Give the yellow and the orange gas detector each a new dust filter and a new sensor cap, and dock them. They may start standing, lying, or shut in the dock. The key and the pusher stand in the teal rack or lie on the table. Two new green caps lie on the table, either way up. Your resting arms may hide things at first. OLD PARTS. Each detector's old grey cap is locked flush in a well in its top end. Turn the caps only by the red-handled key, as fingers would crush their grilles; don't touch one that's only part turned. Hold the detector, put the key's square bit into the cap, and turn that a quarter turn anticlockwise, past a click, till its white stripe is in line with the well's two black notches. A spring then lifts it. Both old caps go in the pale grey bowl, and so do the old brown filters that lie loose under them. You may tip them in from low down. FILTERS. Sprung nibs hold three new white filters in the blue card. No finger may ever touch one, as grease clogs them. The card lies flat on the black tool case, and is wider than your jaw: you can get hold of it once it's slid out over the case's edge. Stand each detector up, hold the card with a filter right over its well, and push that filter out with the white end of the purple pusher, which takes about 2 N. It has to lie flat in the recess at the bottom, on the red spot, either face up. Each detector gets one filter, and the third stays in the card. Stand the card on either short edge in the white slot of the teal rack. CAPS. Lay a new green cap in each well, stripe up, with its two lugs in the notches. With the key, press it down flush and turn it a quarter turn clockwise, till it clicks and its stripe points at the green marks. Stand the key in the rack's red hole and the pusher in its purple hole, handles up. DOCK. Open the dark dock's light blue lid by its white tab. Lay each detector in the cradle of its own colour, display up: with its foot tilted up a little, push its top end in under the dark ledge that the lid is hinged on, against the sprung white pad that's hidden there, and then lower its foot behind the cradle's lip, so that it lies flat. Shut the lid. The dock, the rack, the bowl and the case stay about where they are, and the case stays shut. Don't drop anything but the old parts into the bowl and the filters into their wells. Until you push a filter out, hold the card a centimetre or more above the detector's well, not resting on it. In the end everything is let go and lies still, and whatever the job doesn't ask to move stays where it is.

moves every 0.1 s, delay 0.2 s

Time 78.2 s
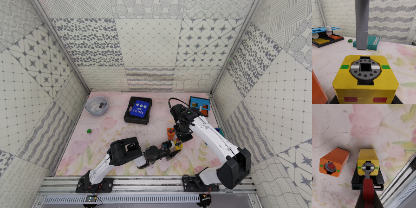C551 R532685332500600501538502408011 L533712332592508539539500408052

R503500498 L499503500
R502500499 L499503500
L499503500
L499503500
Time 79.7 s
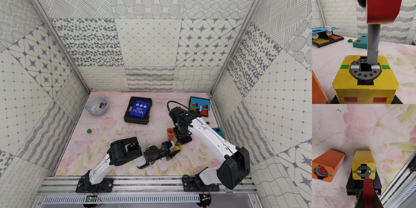C551 R533689330502600499539498408011 L533712332592508539539500408052

R497498505503500502490 L500503500
R497499504 L500503500
R498498503 L500502500
R499499502 L500502500
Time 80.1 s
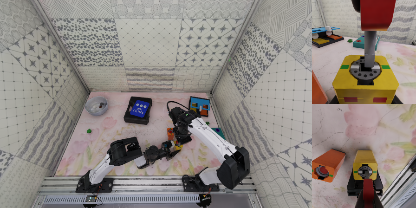C551 R532690331502600500539499408011 L533712332592508539539500408052

L499502500
hold
hold
hold
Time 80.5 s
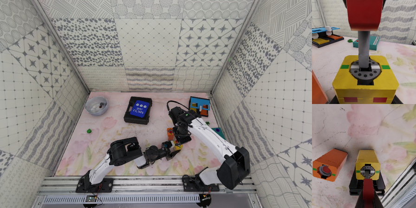C551 R532690332501600501539501408011 L533712332592508539539500408052

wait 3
R500502500
R501505500499501500490
R501507500
R500509500
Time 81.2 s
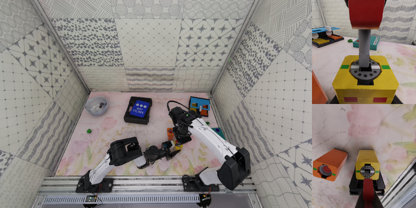C551 R532690332501600502539501408011 L533712332592508539539500408052

R499507501
R499504501
hold
hold
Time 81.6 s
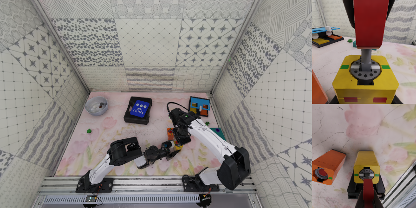C551 R532692331501600501539500408011 L533712332592508539539500408052

hold
R499500500500492500490
R499500500500483500490
R499500500500469500490
R500500500500458499490
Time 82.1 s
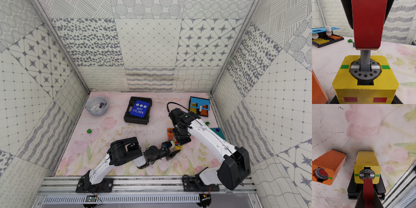C551 R532692331501600501541501409011 L533712332592508539539500408052

R500500500500450499490
R500500500500446499490
R500500500500444499490
R500500500500443499490
